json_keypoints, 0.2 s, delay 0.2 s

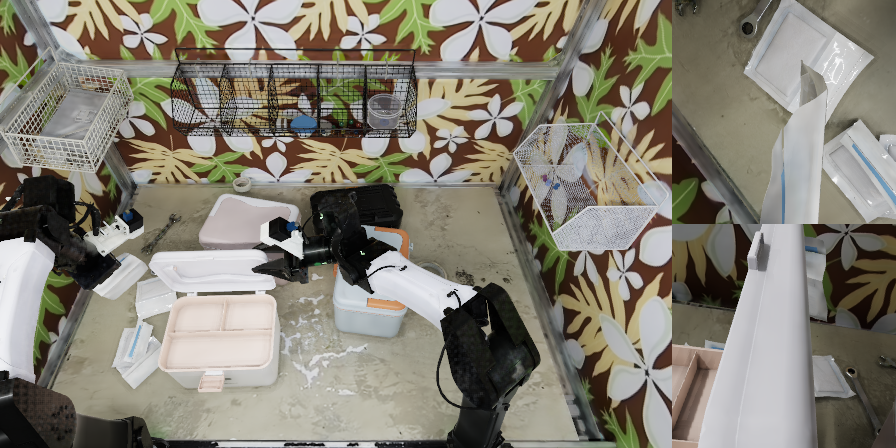R 310 89 247, -4 98 -21, 99 7 14, 42. L 297 383 234, 33 8 -94, -60 -75 -28, 1. Camera -106 -59 876, 63 0 -78, 0 -100 0
{"right": {"points": [314.5, -28.3, 272.6, 279.3, 86.6, 242.6, 340.3, 91.0, 251.1]}, "left": {"points": [257.3, 373.0, 347.0, 291.0, 375.3, 231.4, 303.4, 391.0, 237.2]}}

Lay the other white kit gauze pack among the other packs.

{"right": {"points": [314.8, -28.3, 272.5, 279.5, 86.6, 242.5, 340.0, 91.0, 250.9]}, "left": {"points": [291.6, 416.2, 250.6, 319.9, 420.4, 133.6, 328.5, 437.8, 138.0]}}
